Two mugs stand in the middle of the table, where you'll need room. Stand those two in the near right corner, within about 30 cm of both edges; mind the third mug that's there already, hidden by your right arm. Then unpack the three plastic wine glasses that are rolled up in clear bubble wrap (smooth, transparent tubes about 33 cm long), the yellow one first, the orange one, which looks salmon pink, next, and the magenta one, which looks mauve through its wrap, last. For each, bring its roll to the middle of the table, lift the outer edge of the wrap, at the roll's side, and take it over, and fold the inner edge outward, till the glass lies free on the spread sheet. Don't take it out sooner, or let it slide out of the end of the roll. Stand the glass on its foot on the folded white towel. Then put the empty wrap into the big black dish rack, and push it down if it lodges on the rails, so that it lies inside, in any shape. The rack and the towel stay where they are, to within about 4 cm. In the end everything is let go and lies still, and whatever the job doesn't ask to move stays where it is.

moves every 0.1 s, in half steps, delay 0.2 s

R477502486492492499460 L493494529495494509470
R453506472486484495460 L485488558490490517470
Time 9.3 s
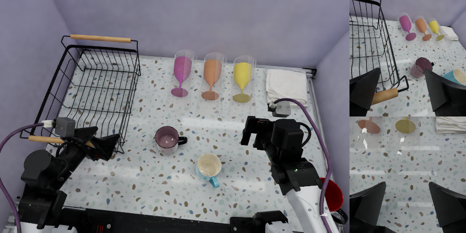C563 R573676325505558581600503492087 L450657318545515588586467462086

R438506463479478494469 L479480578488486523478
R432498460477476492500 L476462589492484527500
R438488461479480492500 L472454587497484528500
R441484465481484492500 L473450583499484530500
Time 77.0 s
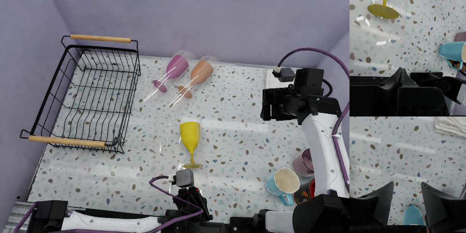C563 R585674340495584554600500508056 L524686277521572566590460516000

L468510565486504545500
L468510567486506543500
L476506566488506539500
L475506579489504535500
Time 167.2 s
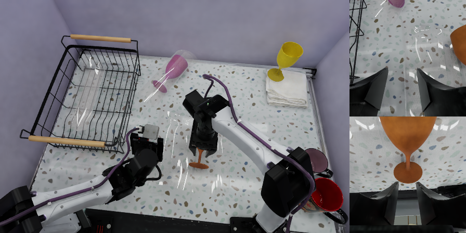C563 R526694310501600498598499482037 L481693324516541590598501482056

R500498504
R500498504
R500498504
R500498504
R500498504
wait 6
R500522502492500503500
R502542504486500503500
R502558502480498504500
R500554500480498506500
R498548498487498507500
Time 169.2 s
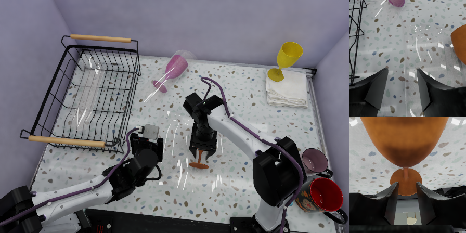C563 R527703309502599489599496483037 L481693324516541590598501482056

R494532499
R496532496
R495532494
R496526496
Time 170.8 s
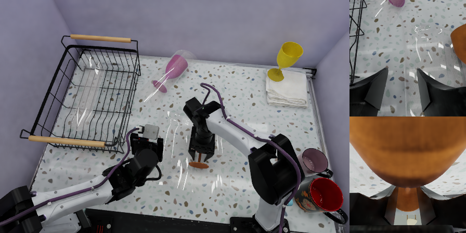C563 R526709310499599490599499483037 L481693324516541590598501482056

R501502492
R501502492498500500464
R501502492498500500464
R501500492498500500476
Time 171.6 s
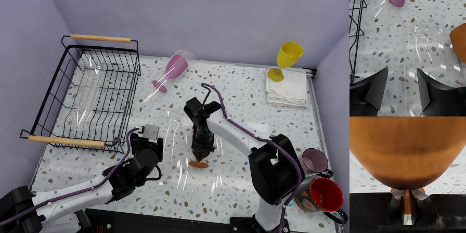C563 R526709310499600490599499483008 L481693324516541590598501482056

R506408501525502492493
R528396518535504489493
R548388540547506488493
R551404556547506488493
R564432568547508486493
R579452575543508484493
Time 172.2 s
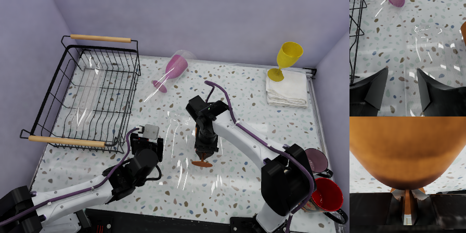C563 R530699310501600501598499482008 L481693324516541590598501482056

R588458582547506484493
R571460572543504486493
R567458574545502488493
R568456580547500488493
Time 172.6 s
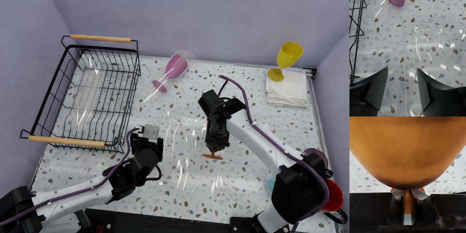C563 R541697316507599511597495478008 L481693324516541590598501482056

R580458587549502487493
R567458578545502488493
R568454582547502488493
R568452586549502485493
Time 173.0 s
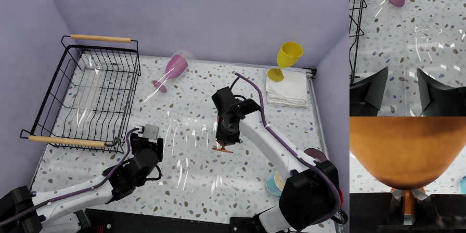C563 R552696323510597523597495476008 L481693324516541590598501482056

R579450591553502485493
R570448584549504485493
R570446586551504485493
R570442590551502485493
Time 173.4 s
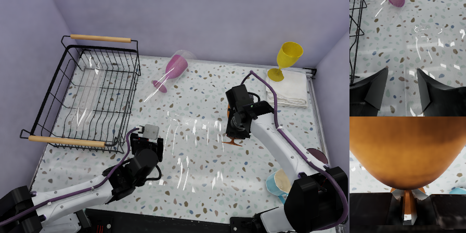C563 R560696329513594532597495475008 L481693324516541590598501482056

R581442595555504483493
R570440586549506485493
R570436588551506483493
R573432592553504483493
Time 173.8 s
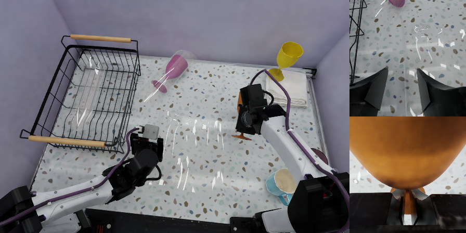C563 R570696336516589542596495474008 L481693324516541590598501482056

R583430597557506483493
R572430586551506485493
R570424590553506485493
R569420594555504485493
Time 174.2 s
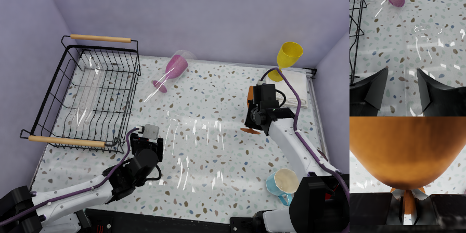C563 R581696344521582553596494472008 L481693324516541590598501482056

R579422597557504485493
R568428584551504485493
R568428588551504485493
R569430592551504485493
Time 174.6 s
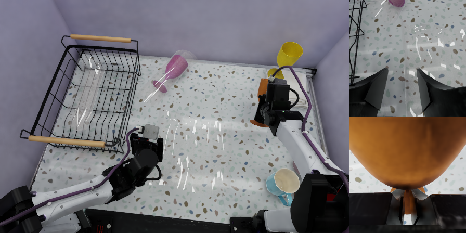C563 R590693350525574562595494469008 L481693324516541590598501482056

R579432597553504485493
R570434584549506485493
R570428584551504485493
R570422588553504483493
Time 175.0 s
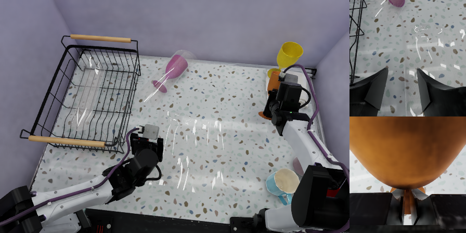C563 R600693358528565571594495467008 L481693324516541590598501482056

R581418595557504483493
R572420582551506483493
R572414584551506483493
R574404588555506483493
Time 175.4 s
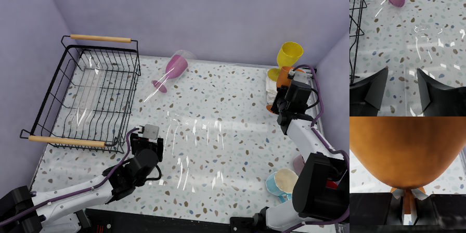C563 R609694365531557576594496465008 L481693324516541590598501482056

R585400595558506481493
R572396584553506483493
R551384572549504483493
R528372562545502484493
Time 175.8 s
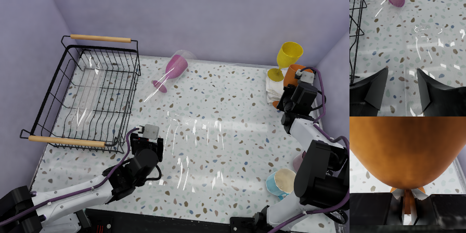C563 R618698370533550580593497463008 L481693324516541590598501482056

R524372560543502484493
R547378572549504482493
R572380586554506481493
R568386580553506481493
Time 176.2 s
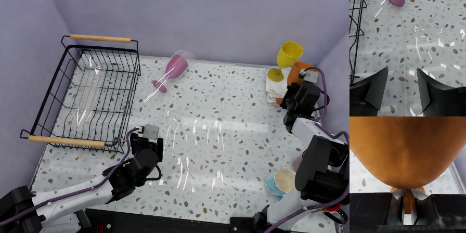C563 R620695374533544584593498464008 L481693324516541590598501482056

R578386579554508481493
R554380565549506482493
R540372563547504482493
R531376551543504482493
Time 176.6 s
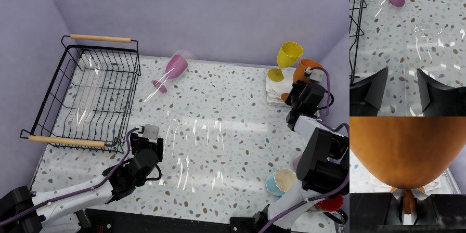C563 R627696379535537586593499462008 L481693324516541590598501482056

R544386566543504482493
R560398587545506482493
R576410602545508484493
R572426602541508484493
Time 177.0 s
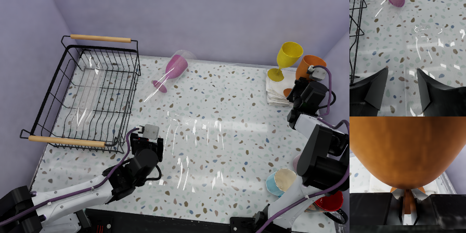C563 R630694384536531588593500463008 L481693324516541590598501482056

R563430601537506485493
R553426602535504487493
R542414583533504487493
R532434559529504489493
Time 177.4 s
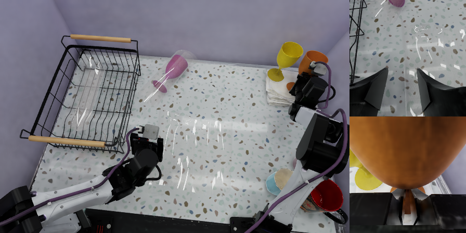C563 R638700396537526589592500462008 L481693324516541590598501482056

R526450542525506490493
R524458540525506490493
R524464538523506490493
R521468528519506492493
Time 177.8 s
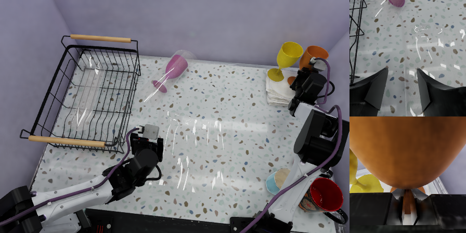C563 R641701401537522590592500462008 L481693324516541590598501482056

R516474523516506495493
R514480517512506495493
R513484515512506497493
R513490515510506497493
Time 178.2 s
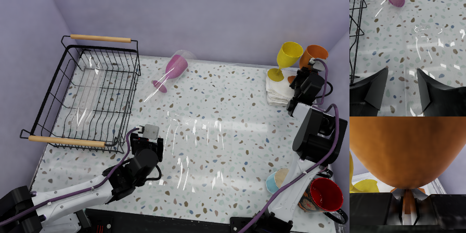C563 R642701403538517591592500462008 L481693324516541590598501482056

R511496513508506497493
R511496511506506499493
R511496511504506500493
R511496509504506500493
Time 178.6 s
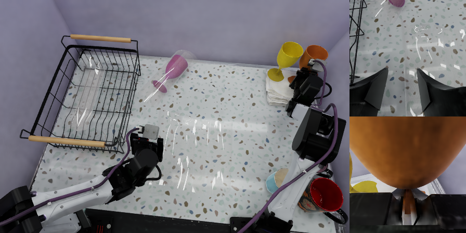C563 R642701404538514592592500462008 L481693324516541590598501482056

R511496509502506500493
R509496509
R511496509
R509496507
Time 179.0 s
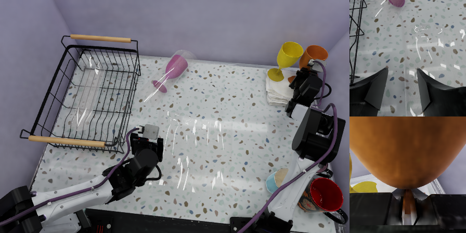C563 R642701404538513592592500462008 L481693324516541590598501482056

R506496503
R504496500
R504496500
R504496500
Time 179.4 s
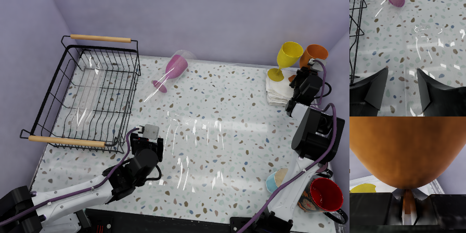C563 R643702405538513592592500462008 L481693324516541590598501482056

R502496500
hold
hold
hold
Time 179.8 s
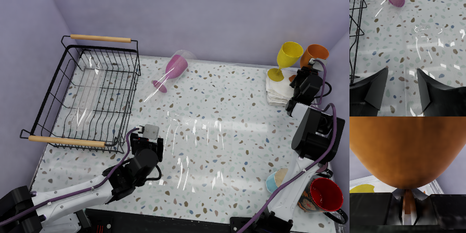C563 R643701405540513591592500460008 L481693324516541590598501482056

hold
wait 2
R500498500502498500540
R498498500502498500540
R498496500502498500538
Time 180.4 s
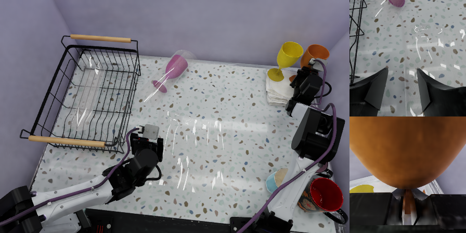C563 R644702405540514590591500459012 L481693324516541590598501482056

R496482504508498497506
R497474506510498497500
R499476506510498497500
R498476504508498497500
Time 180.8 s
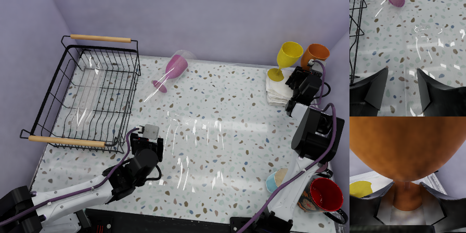C563 R644704404540517590591500459050 L481693324516541590598501482056

R498476504508498497500
R498480504506498497500
R498484502
R498488502
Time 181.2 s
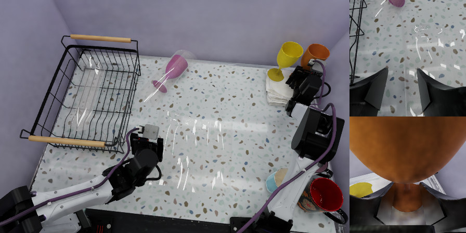C563 R644703405541514590591500459050 L481693324516541590598501482056

R498492500
R498494500
R498496500
R498496500
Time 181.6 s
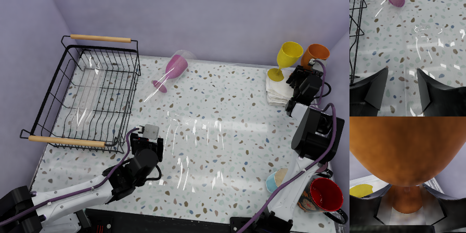C563 R644702405540514591591500459050 L481693324516541590598501482056

R498496500
R500496500
R500496500
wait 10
R490488477
R480478456
R470470432
R469454428508500497500
R472450436512500495500
R463454443510498495506
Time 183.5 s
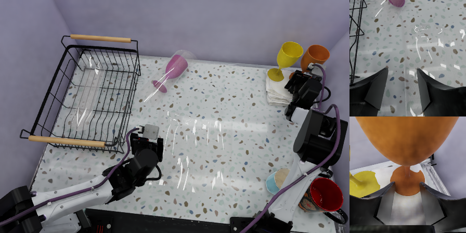C563 R639702395540519590591500459050 L481693324516541590598501482056

R451460448506496497506
R443464447502494498505
R434464454500492498500
R422468461498490498500
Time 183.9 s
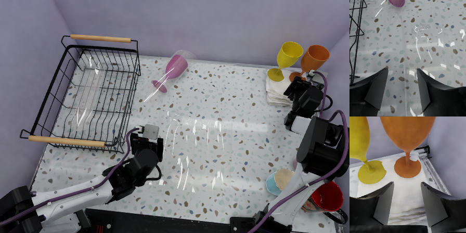C563 R633697384539518590592500460055 L481693324516541590598501482056

R417476465496490500500
R440494475494494501500
R443504471490494501500
R443512465486496503500
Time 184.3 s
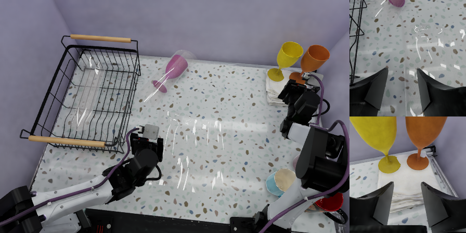C563 R621689378533517593594499466056 L481693324516541590598501482056

R432516454482496504500
R447512467486498501500
R445506467488498501500
R446514463484498501500
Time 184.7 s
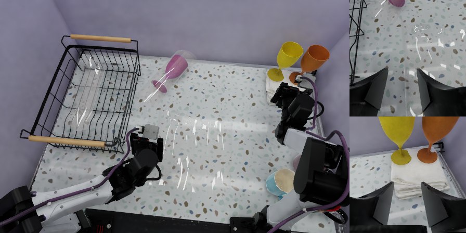C563 R610686373528520594596499471056 L481693324516541590598501482056

R433520450480498504500
R446518463484498503500
R449514465484498503500
R448520461482500504500
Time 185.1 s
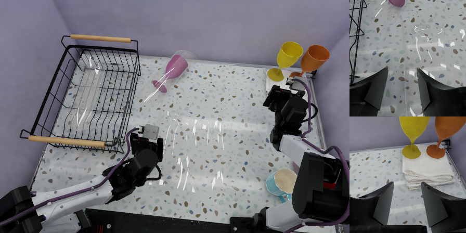C563 R600683367524522594597499476056 L481693324516541590598501482056

R433526452478498504500
R446524461480500502500
R448520463482500502500
R452526458480502502500
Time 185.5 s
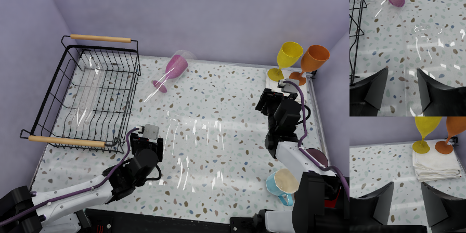C563 R589680361519526595598499480056 L481693324516541590598501482056

R437528450476500502500
R450526460480500502500
R454522460480500502500
R454528458478502500500
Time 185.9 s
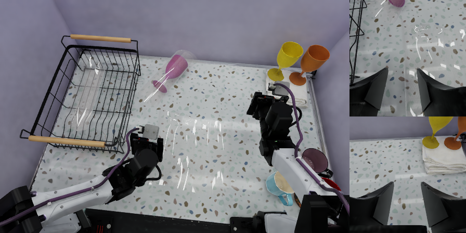C563 R579678356515529594599499484056 L481693324516541590598501482056

R439530449476500500500
R450528460480500500500
R456524460480502500500
R458526458478504498500
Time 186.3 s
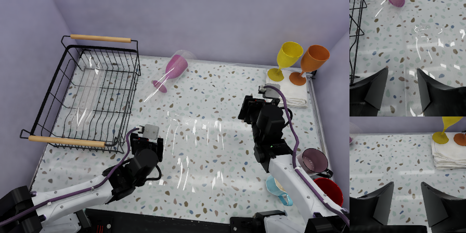C563 R569676350510534594599500489056 L481693324516541590598501482056

R446522455478502498500
R453514464482502498500
R465506473486504497500
R476502482488508497500
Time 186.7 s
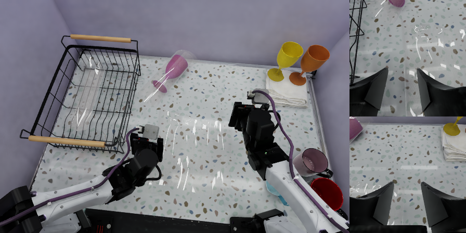C563 R560678343506540591600500493056 L481693324516541590598501482056

R473494486490506497500
R475488490492504499500
R481488494494506499500
R488490495496506498500
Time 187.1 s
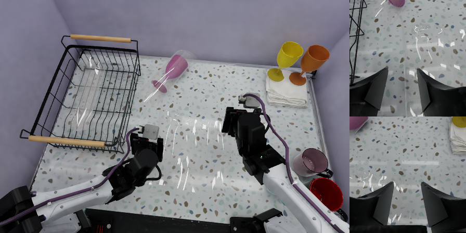C563 R555678339505545589600500495056 L481693324516541590598501482056

R488492497496506496500
R488492499496506496500
R488490501496506496500
R488488501498506496500
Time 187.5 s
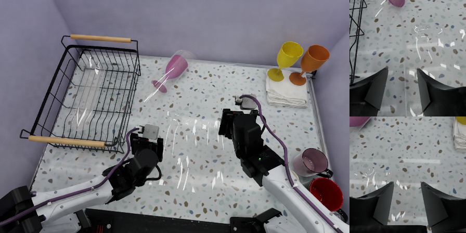C563 R553678337504546589600500495056 L481693324516541590598501482056

R492490505498506496500
R499492506498506496500
R503492510500506496500
R503492512500506498500
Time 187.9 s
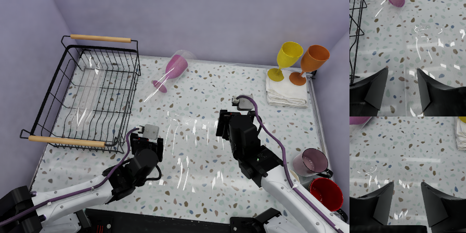C563 R551678336504547588600500496056 L481693324516541590598501482056

R503490512500506498500
R503492512500506498500
R501494512500506496500
R503502508
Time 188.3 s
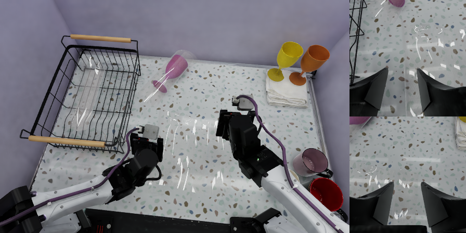C563 R551676336505547588600500495056 L481693324516541590598501482056

R502510504
R500508500
hold
hold
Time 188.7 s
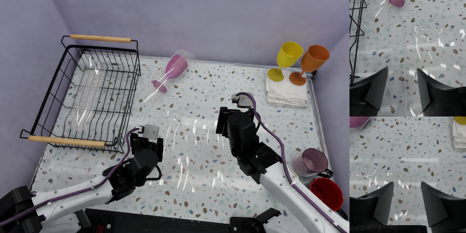C563 R551676337508547588600498492056 L481693324516541590598501482056

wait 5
L501524506
L501544510
L501558512
L501558506
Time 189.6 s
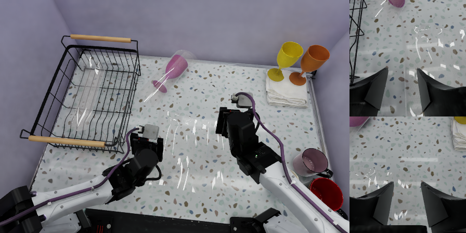C563 R551676337508547588600498492056 L482694325516540590598500482056

L505542506
L509530507
L509530505
L506534503
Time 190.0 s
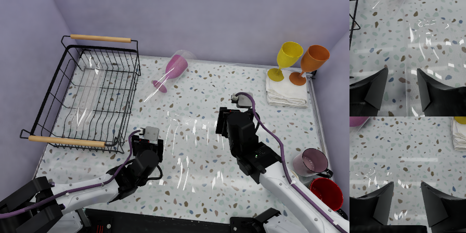C563 R551676337508547588600498492056 L481701326514541590599501484056

L504532502
L504528502
L504530500
L504530500
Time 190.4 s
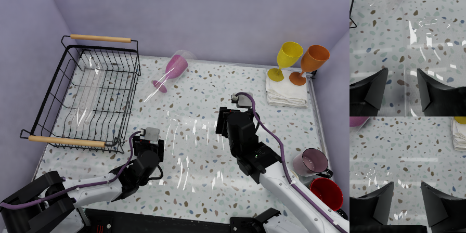C563 R551676337508547588600498492056 L481705327514540590599500484056

L504526498498506502500
L502520498498506502500
L502514498
L502514496498504504500
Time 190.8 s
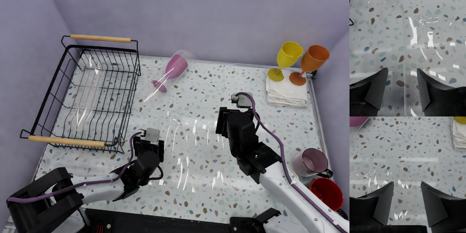C563 R551676337508547588600498492056 L481707327515540591599500484056

L502516496498504504500
L501516494498504504500
L501516494498504504500
L502508496
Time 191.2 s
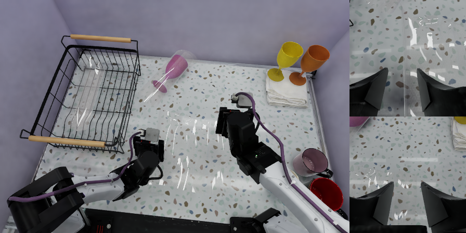C563 R551676337508547588600498492056 L481708327515540591599500484056

L504502498
hold
hold
hold
